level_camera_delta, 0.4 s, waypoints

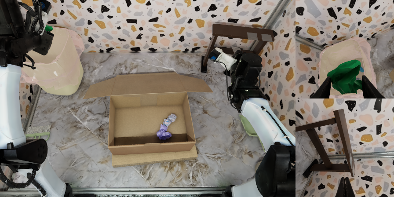R 354 580 523, 26 22 94, 25 -95 16, 0. L -354 454 499, -12 56 82, 85 48 -20, 45. Camera 850, 0 87 48, 100 0 0

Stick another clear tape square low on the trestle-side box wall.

R444507418480471568499 L423506564524485491495
